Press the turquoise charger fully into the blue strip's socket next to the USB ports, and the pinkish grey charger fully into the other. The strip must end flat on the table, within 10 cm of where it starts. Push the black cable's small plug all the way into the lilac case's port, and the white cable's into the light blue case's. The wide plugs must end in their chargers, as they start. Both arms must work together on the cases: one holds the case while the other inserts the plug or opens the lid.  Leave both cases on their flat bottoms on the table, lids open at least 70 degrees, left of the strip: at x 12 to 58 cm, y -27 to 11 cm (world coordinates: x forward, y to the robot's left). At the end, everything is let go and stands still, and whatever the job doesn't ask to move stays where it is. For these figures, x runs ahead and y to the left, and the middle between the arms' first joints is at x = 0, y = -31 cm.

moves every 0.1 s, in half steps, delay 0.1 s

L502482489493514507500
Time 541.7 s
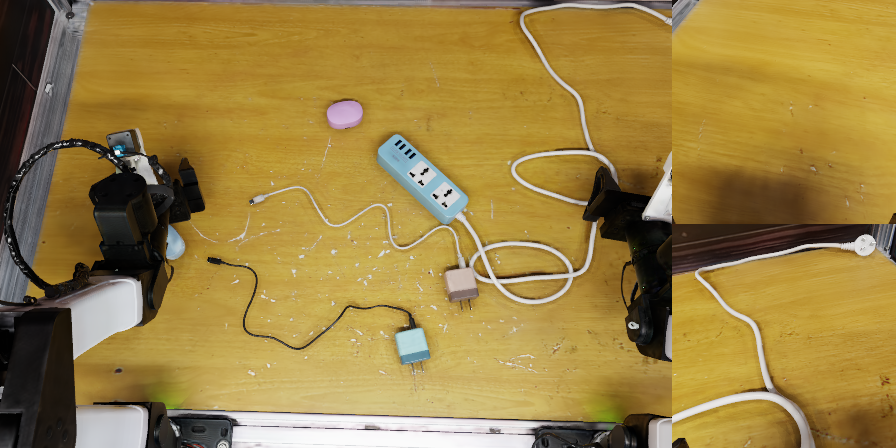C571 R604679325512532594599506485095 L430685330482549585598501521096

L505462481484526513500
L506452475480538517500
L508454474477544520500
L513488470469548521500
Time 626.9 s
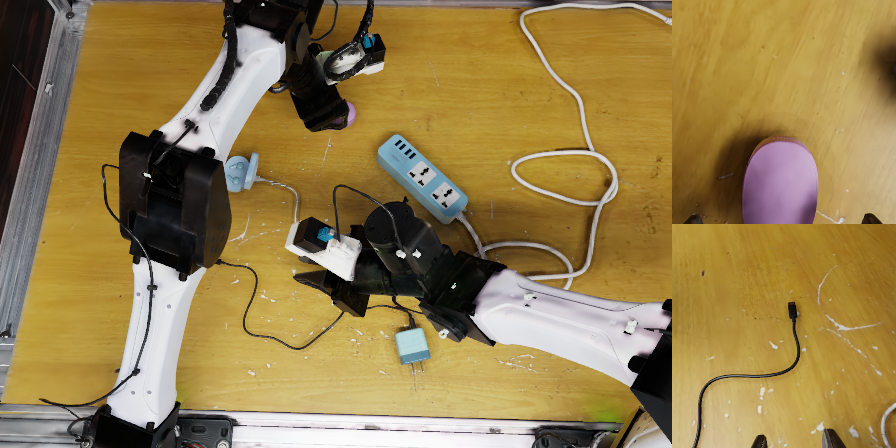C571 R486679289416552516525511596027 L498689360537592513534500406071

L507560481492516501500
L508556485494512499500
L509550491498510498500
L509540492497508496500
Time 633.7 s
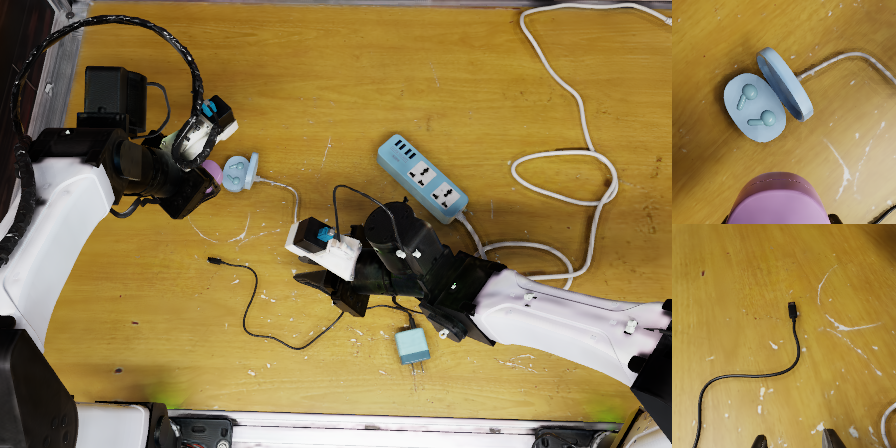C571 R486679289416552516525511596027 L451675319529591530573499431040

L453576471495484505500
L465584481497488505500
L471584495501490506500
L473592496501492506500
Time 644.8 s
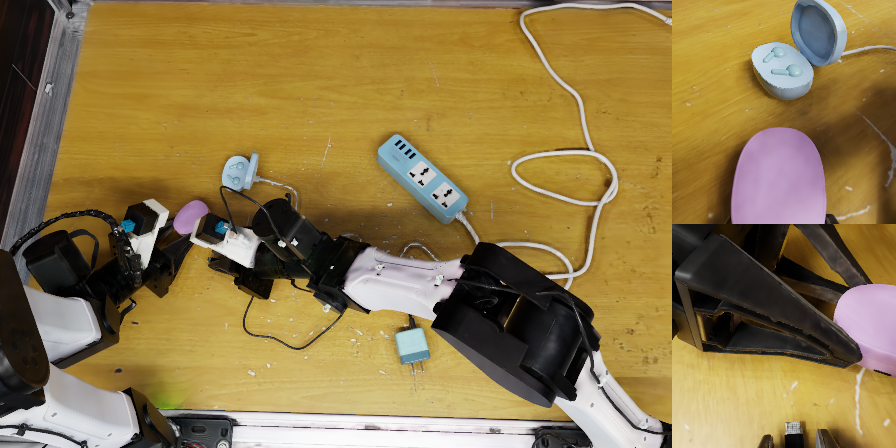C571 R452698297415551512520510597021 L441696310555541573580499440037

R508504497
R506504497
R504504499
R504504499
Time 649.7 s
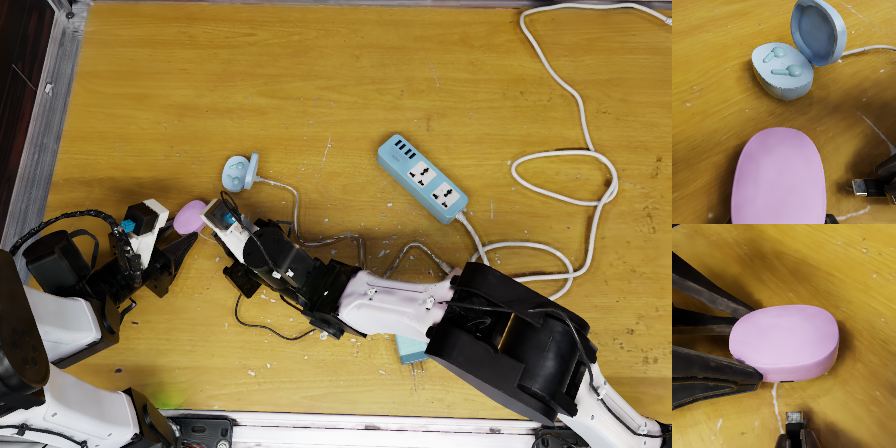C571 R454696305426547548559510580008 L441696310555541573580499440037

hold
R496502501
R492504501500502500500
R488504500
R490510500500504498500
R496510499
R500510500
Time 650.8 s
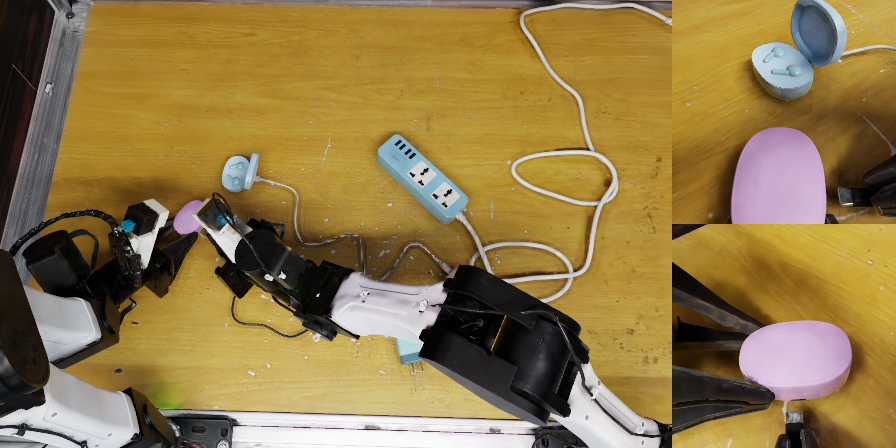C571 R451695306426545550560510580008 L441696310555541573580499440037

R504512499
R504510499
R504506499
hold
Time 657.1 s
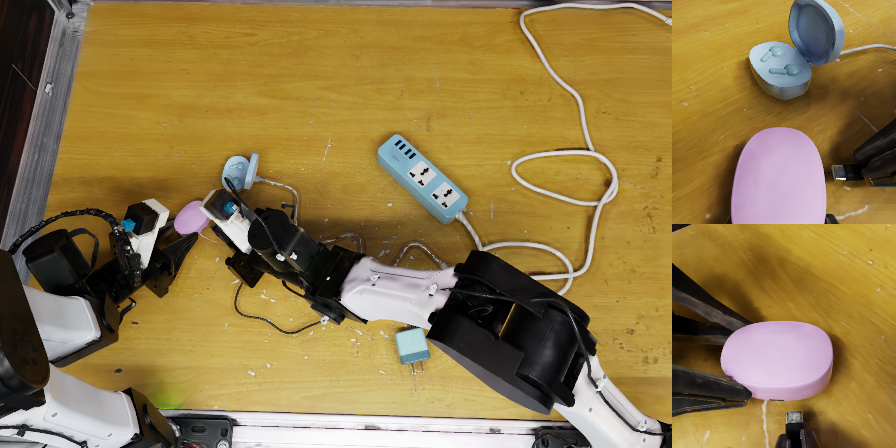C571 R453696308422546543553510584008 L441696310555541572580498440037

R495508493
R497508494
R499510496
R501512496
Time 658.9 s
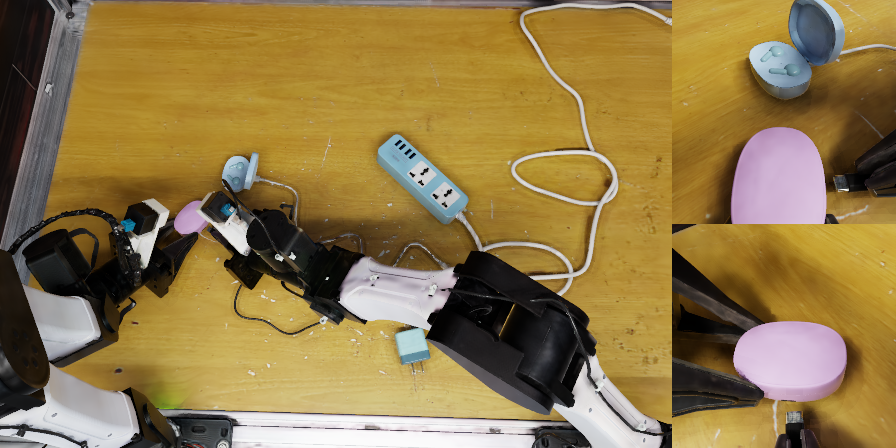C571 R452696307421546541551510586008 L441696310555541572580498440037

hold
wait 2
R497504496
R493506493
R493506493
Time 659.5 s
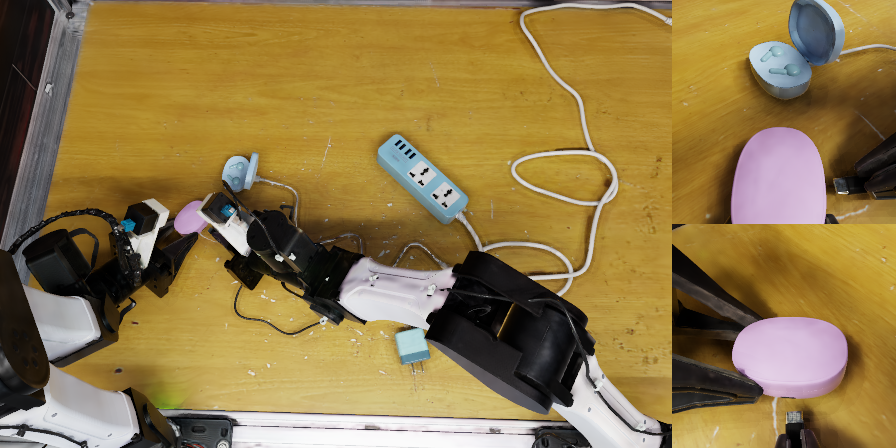C571 R452696307422547541550510586008 L441696310555541572580498440037

R495502497
R496496503
R499492506
R499492506
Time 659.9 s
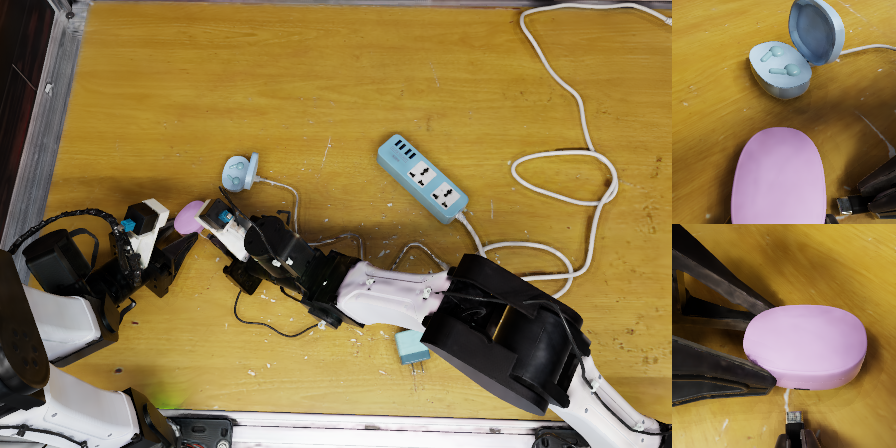C571 R452698305421547540550510586008 L441696310555541572580498440037

R499492506
R499492506
R499494506
R501496504
R501496504
R501498504
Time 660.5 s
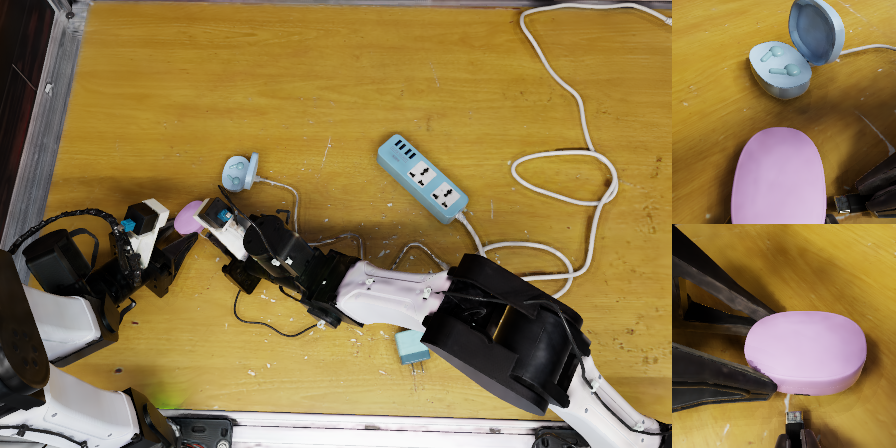C571 R451697306421547540550510586008 L441696310555541572580498440037

R501498504
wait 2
R501498504
R499496506
R497498507
R496500503
R496504503
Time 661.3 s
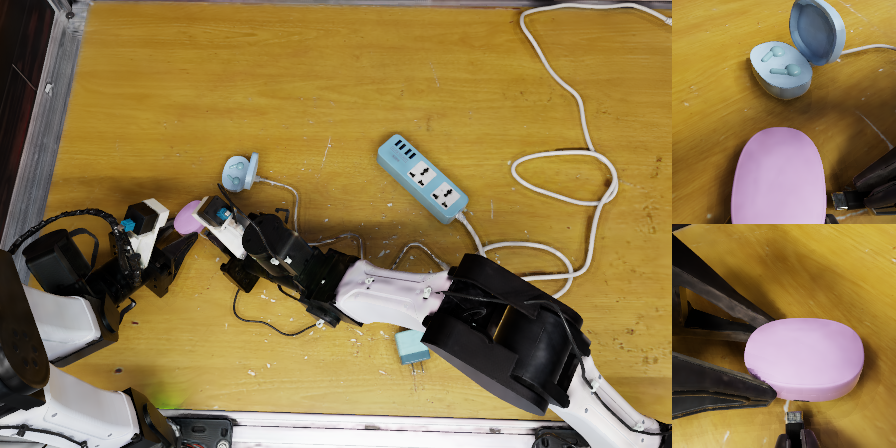C571 R451696306421546541550510586008 L441696310555541572580499440037

R497504505
R495502505 L503500495
R495498507 L505500495
R493494509 L507502493
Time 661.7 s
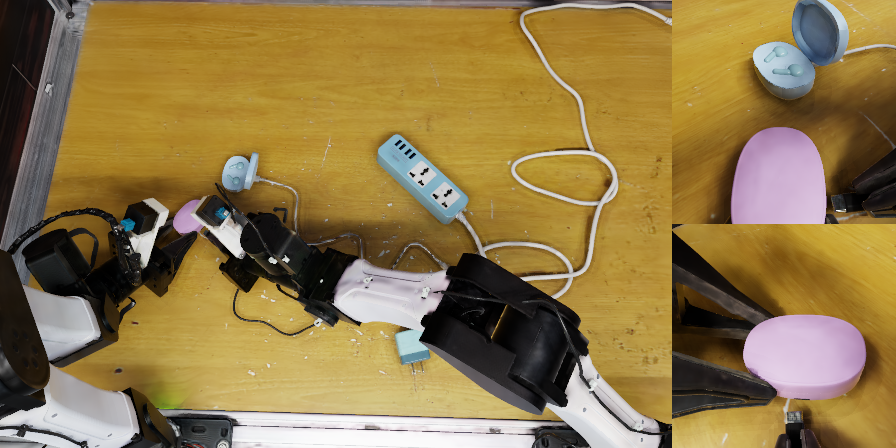C571 R450697306422547541550510586008 L441696310555541573580500440037

R493492509 L511504490497504496500
R496492511503500504500 L512506488495504495500
R500500500500500500500 L500500500500500500500
hold
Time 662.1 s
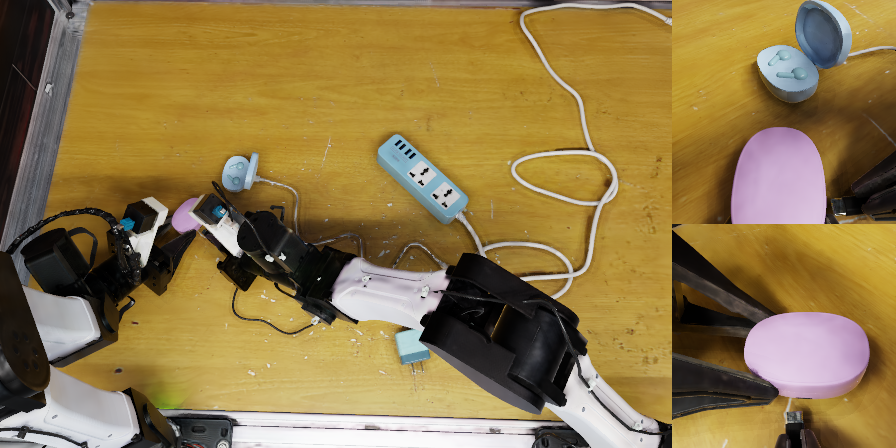C571 R450697307422548540550510586008 L440695311554541573580501440037

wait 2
R506500497 L503502495498502498500
R509500494 L505506493495502497500
R509500492 L505506493495502497500
R515500492 L505506493
R519496491 L505504495
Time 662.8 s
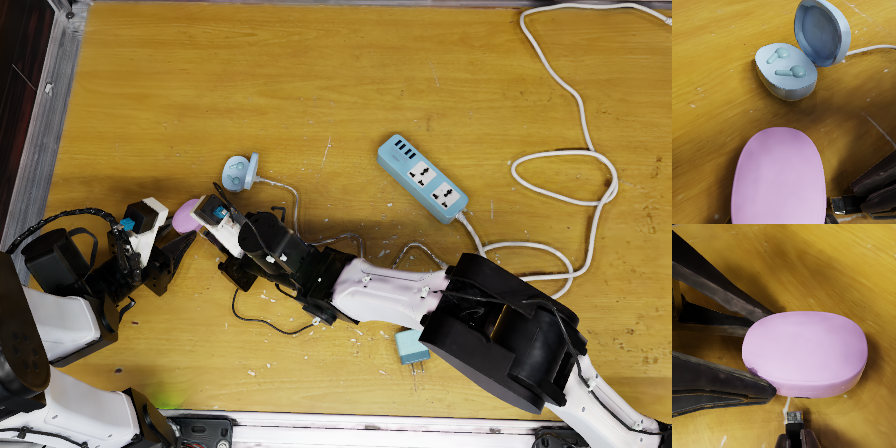C571 R450697306422548540550510586008 L440696310554542573580500440037

R519494491 L504502497
R513488492 L504502497
R513488492 L504502497
R513488494 L504500497
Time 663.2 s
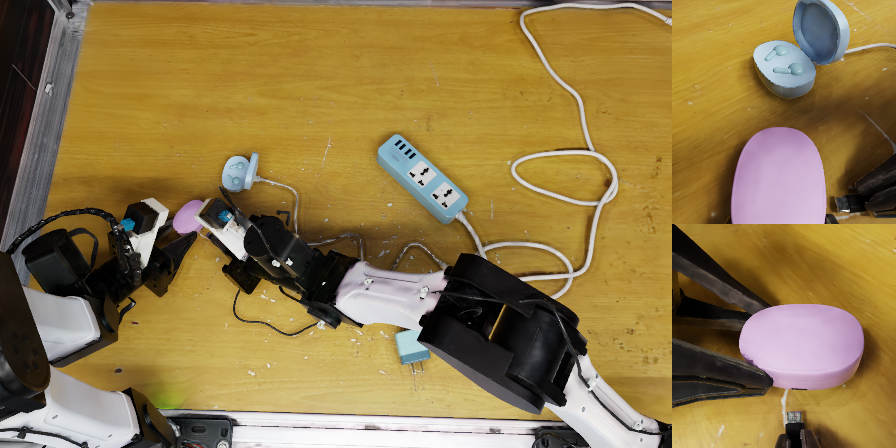C571 R451698306421546541550510586008 L441696310554542573580499440037

R513488494
R511488492
R509490494
R504490497
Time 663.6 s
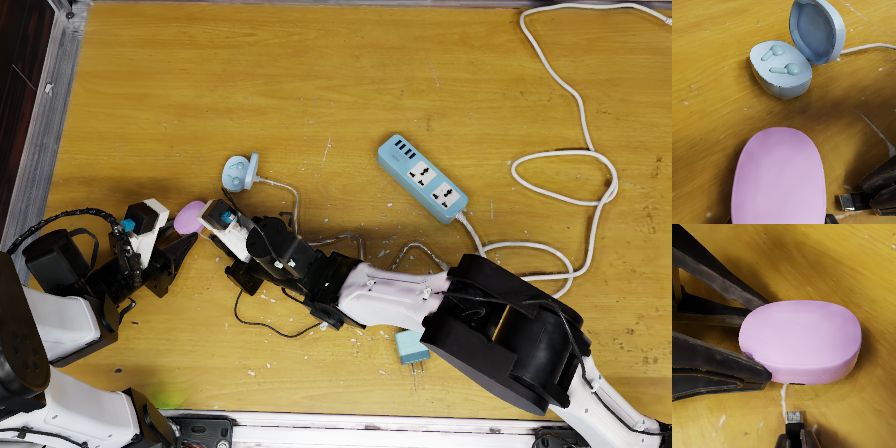C571 R452698305422547541550510586008 L441696310555542572580498440037

R500490500
R498490500
R498492500
R498494500
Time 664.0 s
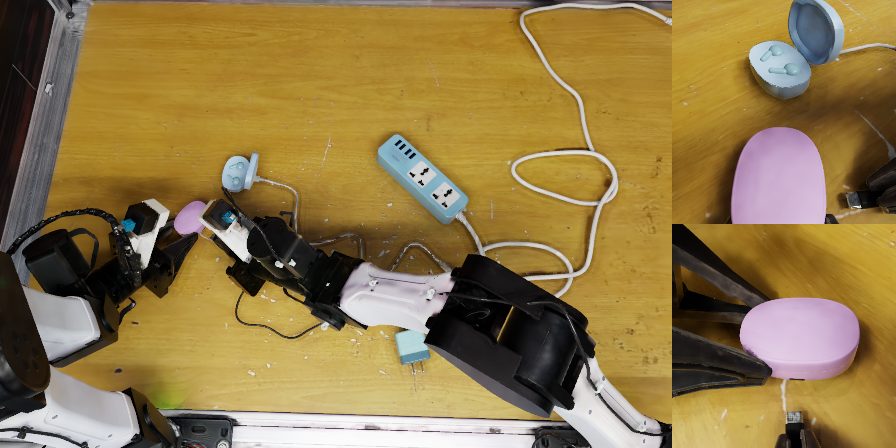C571 R453698305422548540550510586008 L441696310555542572580499440037

R498496500
R498496500
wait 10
R496496503502508502500
R494496503503518504500
R493494507503526504500
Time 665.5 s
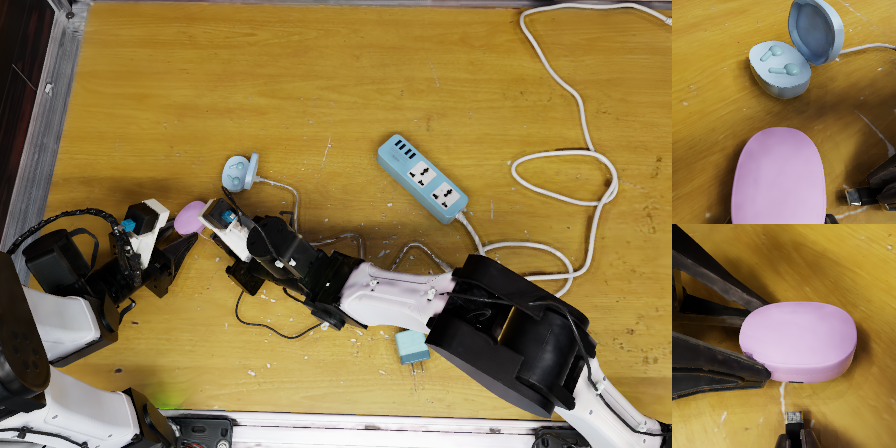C571 R453697306423548542552509585008 L441696310555542572580499440037

R491494506501530504500
R490496504500522502500
R493498507500516502500
R498504511500510500500
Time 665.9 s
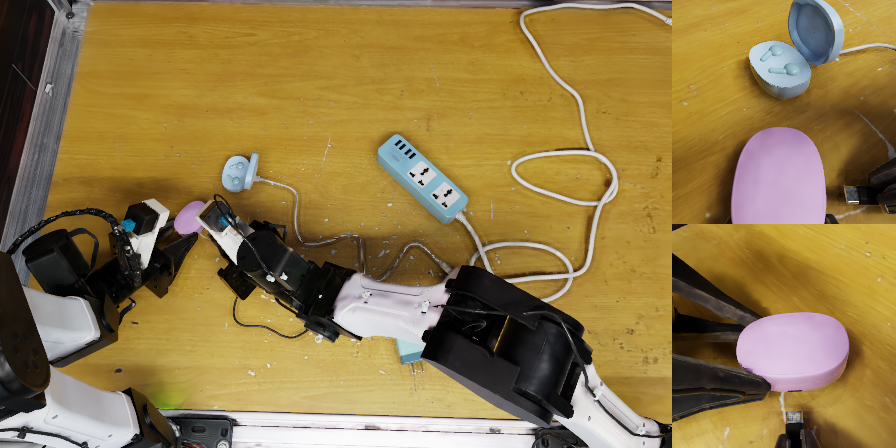C571 R452696305427546550560510579008 L441696310555542572580499440037

R500508510500508498500
R497508507
R497508505
R496512503
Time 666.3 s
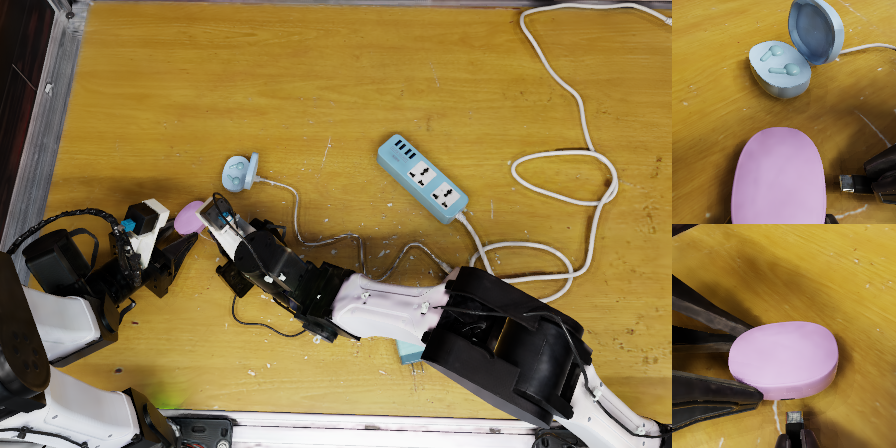C571 R452694306428545553563510577008 L441696310555542572580499440037

R500518498
R501522496
R501522496
R501522496
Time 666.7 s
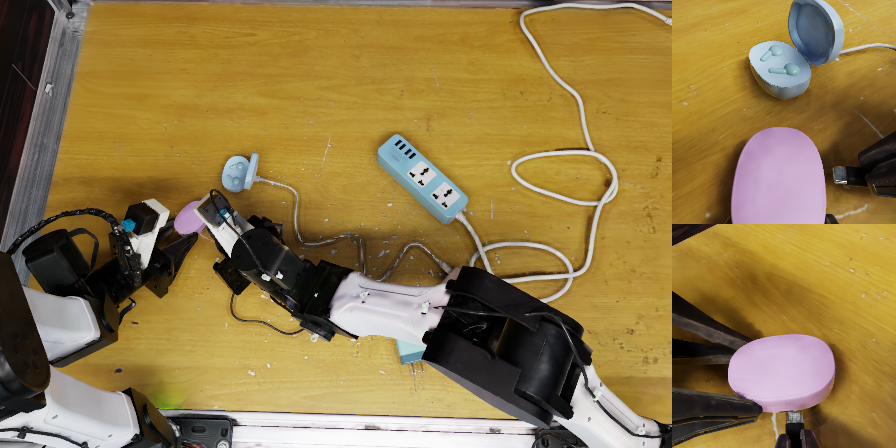C571 R452693307429544554564510576008 L441696310555542572580499440037

R501520496
R504520497
R504520497
R504518497
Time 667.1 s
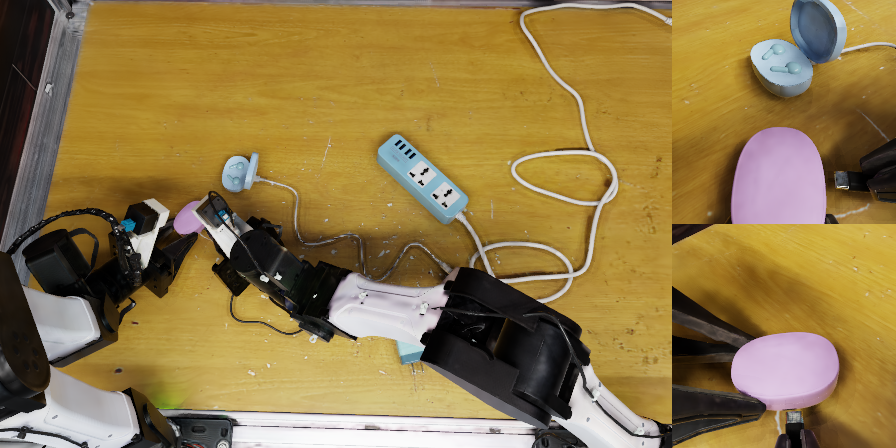C571 R451694307429545554564509577008 L441696310555542572580499440037

R502506500
R500492500
R498486502
R498486500
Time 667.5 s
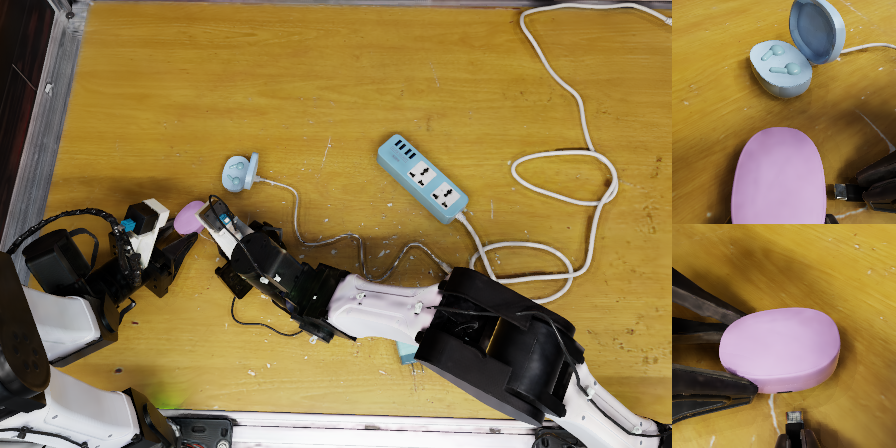C571 R452698306430547553564509576008 L441696310555542572580499440037

R498486500
R498488500
R498488500
R498488500
R498488502
R498488500
R496486499501498504500
R493484497
R493486497
R493486497
R493486497
R493486497
R493486497
R493486497
R493486497
R495486497
R496486499
R496488499
R498490500
R498496500
hold
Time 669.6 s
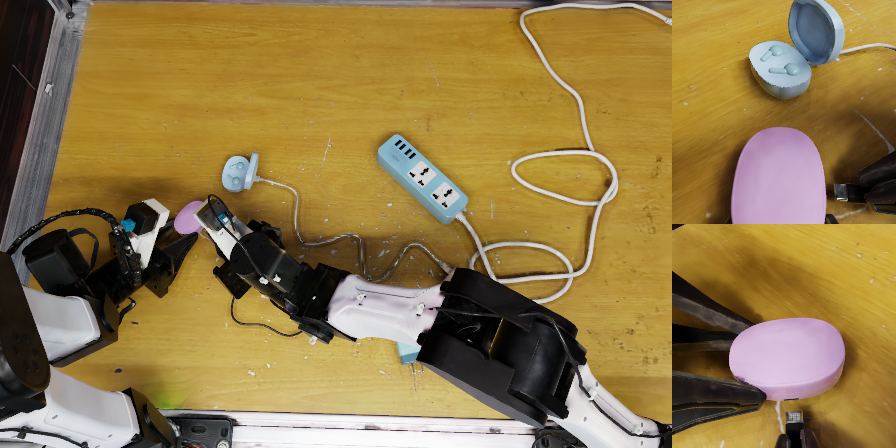C571 R451696306429546553563509577008 L441696310555542572580499440037

hold
hold
R500502500
R500502498
hold
hold
hold
hold
hold
hold
hold
hold
R500504500
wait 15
R500504500
hold
hold
hold
hold
hold
hold
hold
hold
hold
R500504500
R500504500
R502504500
R502506498
R502506498
R502506500
R502506500
R502506500
R502506500
R502506500
R502506500
R502504500
hold
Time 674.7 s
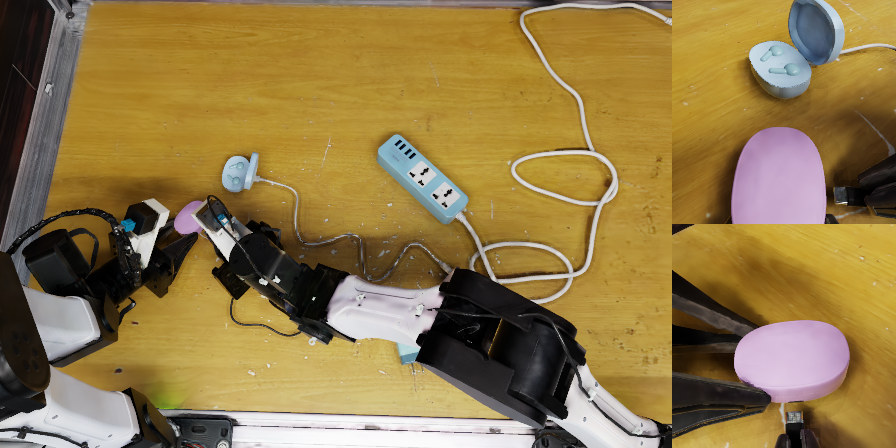C571 R451696306429546553563510577008 L441696310555542572580499440037

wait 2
R500504502
R500508502500498500500
R499508504
R497504507
R495500507
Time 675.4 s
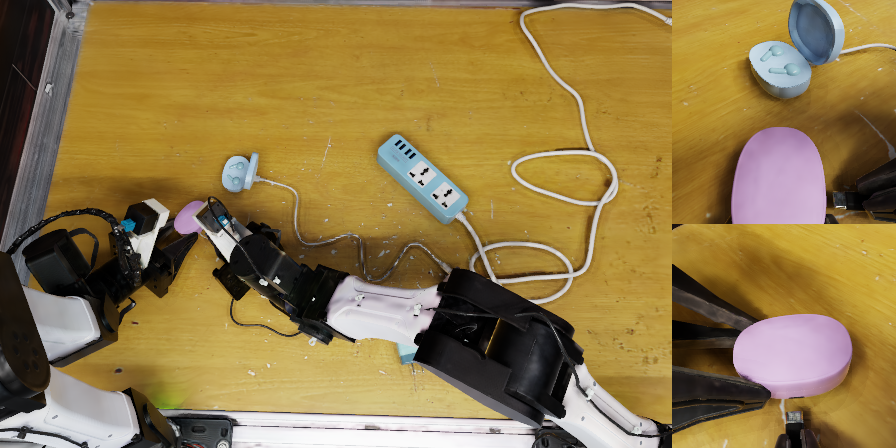C571 R451697305428546552563510577008 L441696310555542572580499440037

R493494509
R492490511 L502500500
R492490511 L504500499500500498500
R492488511 L505502495
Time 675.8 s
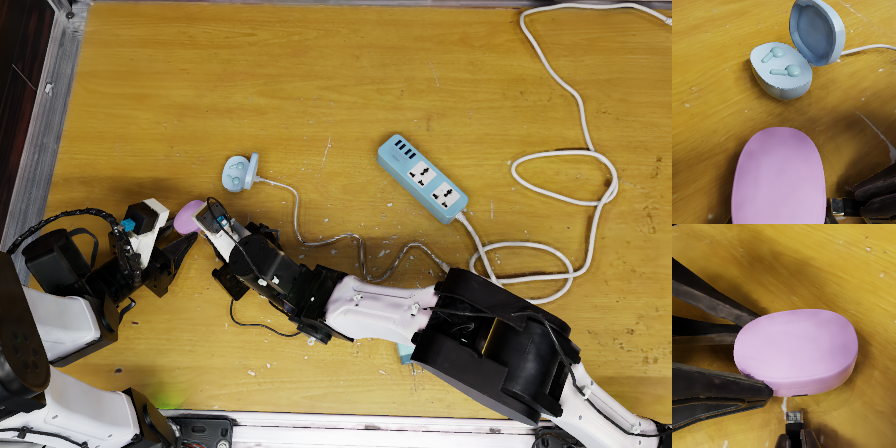C571 R450698306428546552563510577008 L441695310555541572580500440037

R494486513 L509504492497502494500
R494484513502500502500 L512506488495504495500
R492484513 L516508485493504493500
R492480515503500504500 L518508483492506491500
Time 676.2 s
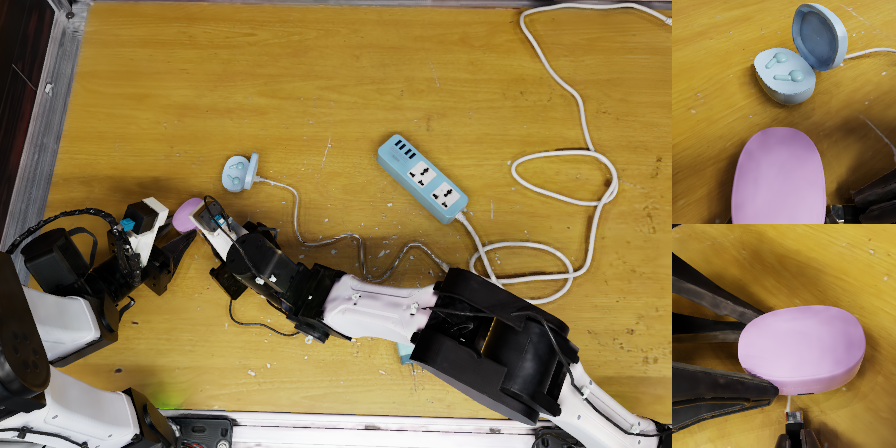C571 R450697306428546552562510578008 L441695311555541573580501440037

R500500500500500500500 L500500500500500500500
R500500500
hold
R503500506
R509498503 L501504496498500498500
R514498500 L503508493493500497500
R514498498 L503508493493500497500
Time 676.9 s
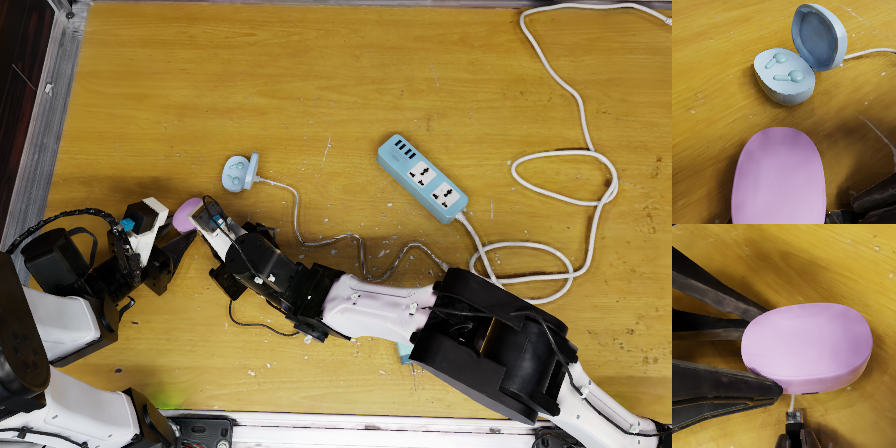C571 R449698305428547551562511578008 L441695311555541573580501440037

R518492501 L505508493493500497500
R521488503500504498500 L503506495
R523486502499506496500 L501506496
R520486499499504496500 L501506496
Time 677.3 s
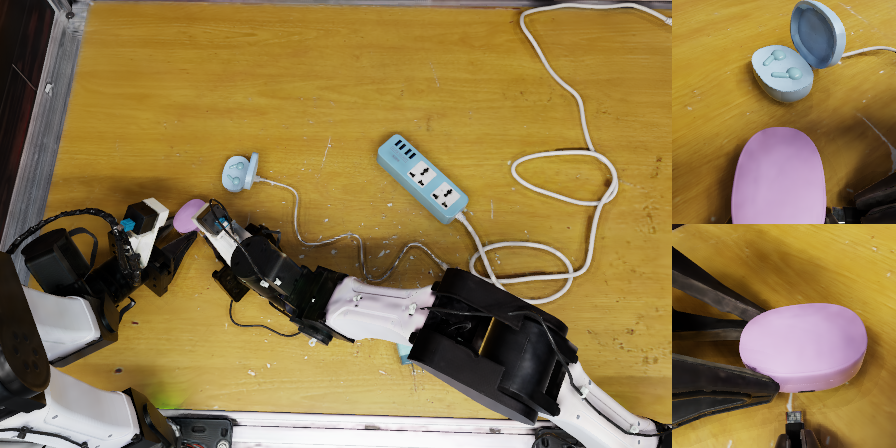C571 R450698305427545551561511578008 L441695310555541573580500440037

R520486501499504494500 L501506496
R519486503499506494500 L501504496
R517486503499504494500 L502504498
R517486503499504494500
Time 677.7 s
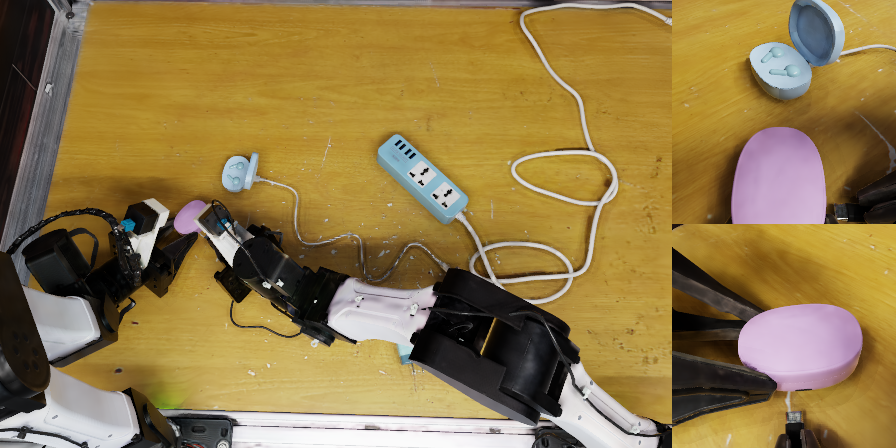C571 R451698305427545551561511578008 L441696310555542572580499440037

R517486503499504494500
R512486502
R507488503
R501488504
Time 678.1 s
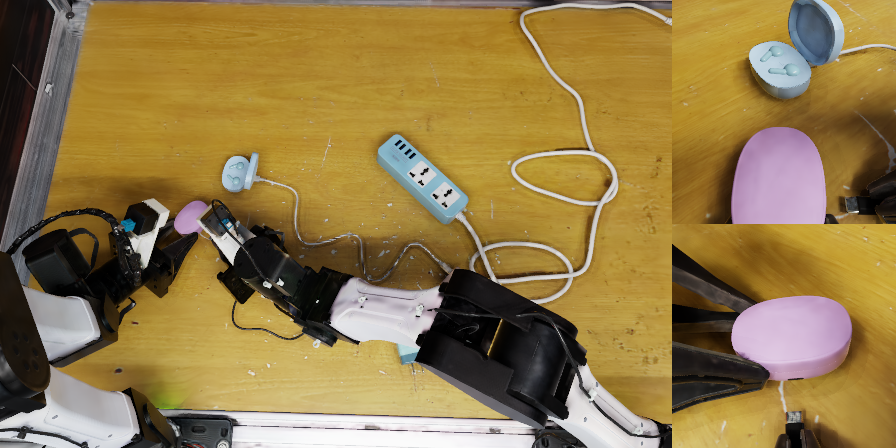C571 R452698304429548551563510577008 L441696310555542572580499440037

R498488502
R496488503
R496488503
R496490503
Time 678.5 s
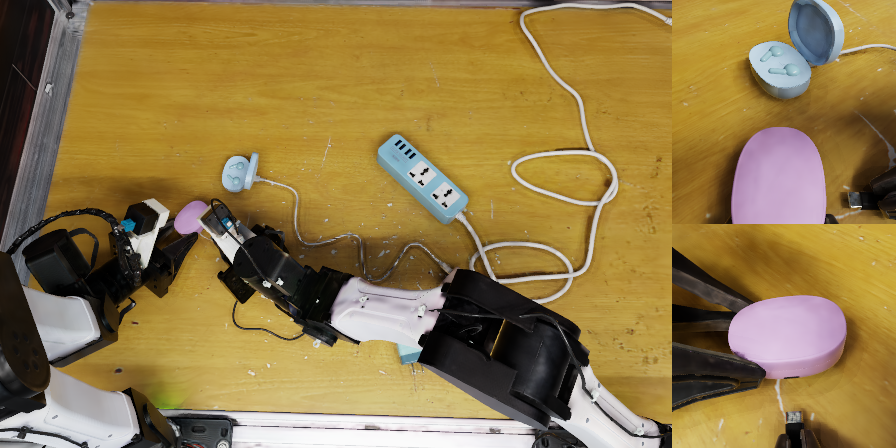C571 R453698305429548552563509577008 L441696310555542572580499440037

R496492503
R496494501
R496494503
R496494503
R496494503
R496494503
R498494502
R498496500
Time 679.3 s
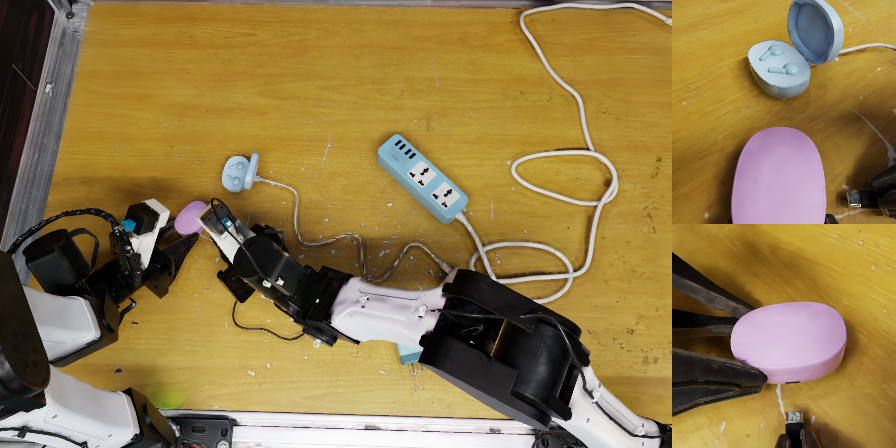C571 R453697305429548552563510577008 L441696310555542572580498440037

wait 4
R497500505
R495498509500502502500
R493498509
R493498507
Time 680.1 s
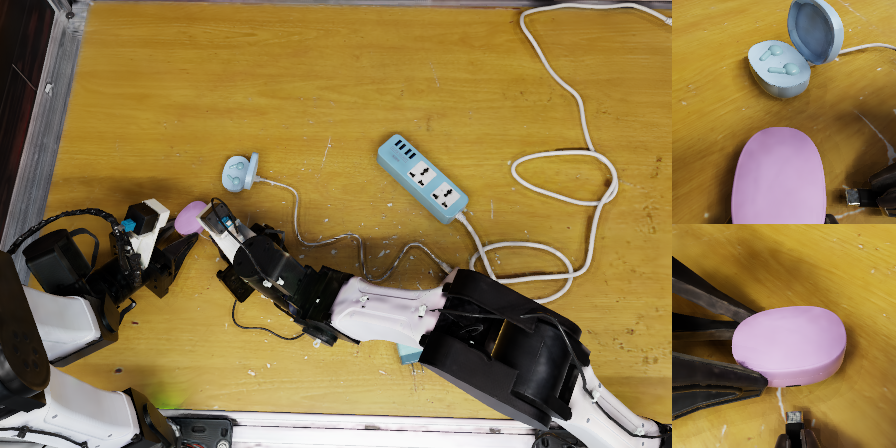C571 R452697305429547552563510577008 L441696310555542572580498440037

R495502507
R497504505
R499506504
R499508504
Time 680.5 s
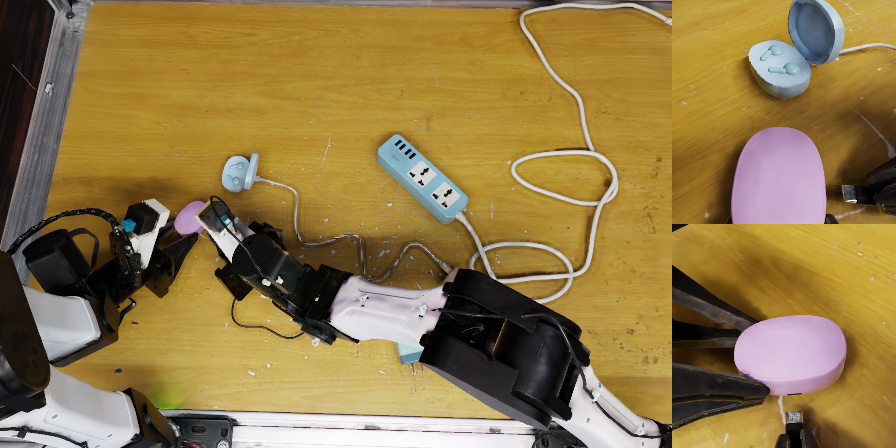C571 R452695305428546553563510577008 L441696310555542572580498440037

R501510504
R500512502
R502514500
R502516500
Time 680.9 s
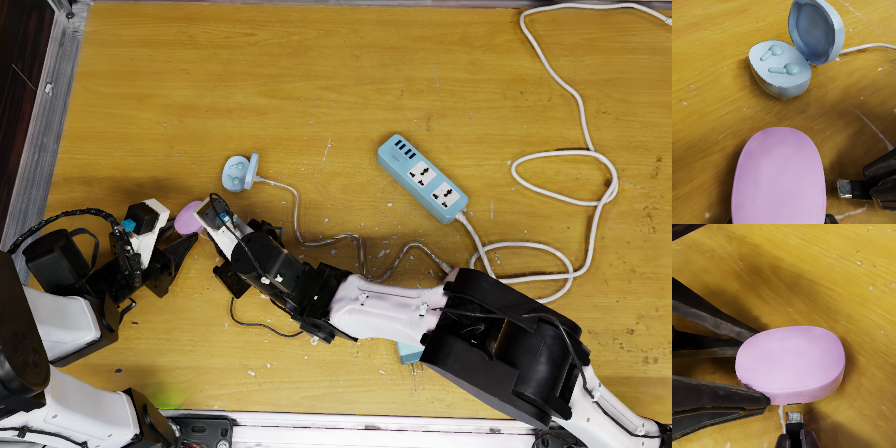C571 R451694306428545553563510577008 L441696310555542572580498440037

R504516497
R504516497
R502516498
R502514498
R502512498
R502504498
